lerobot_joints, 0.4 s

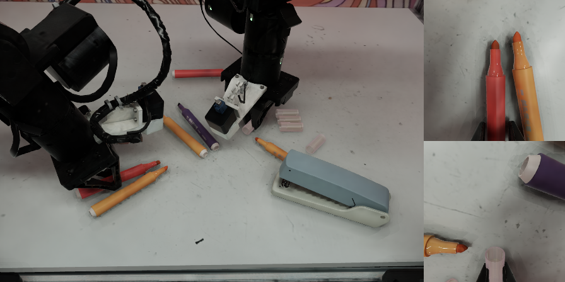R joints 37 116 79 -53 1 -105, 293 -82 15, 0 -1 -100, 62 79 -1, 14. L joints -40 75 30 -27 6 20, 172 131 17, 16 -29 -94, -88 -48 0, 19. Camera -142 9 411, 70 -4 -71, -2 -100 3
{"right_j1.pos": 37.4, "right_j2.pos": 116.4, "right_j3.pos": 78.8, "right_j4.pos": -52.7, "right_j5.pos": 0.6, "right_j6.pos": -104.7, "right_grip.pos": 15, "left_j1.pos": -39.8, "left_j2.pos": 74.9, "left_j3.pos": 29.8, "left_j4.pos": -26.7, "left_j5.pos": 6.5, "left_j6.pos": 20.4, "left_grip.pos": 21}

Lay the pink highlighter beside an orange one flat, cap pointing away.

{"right_j1.pos": 37.3, "right_j2.pos": 114.3, "right_j3.pos": 81.0, "right_j4.pos": -57.0, "right_j5.pos": 0.3, "right_j6.pos": -104.7, "right_grip.pos": 0, "left_j1.pos": -40.0, "left_j2.pos": 75.1, "left_j3.pos": 29.6, "left_j4.pos": -26.5, "left_j5.pos": 6.0, "left_j6.pos": 20.2, "left_grip.pos": 18}
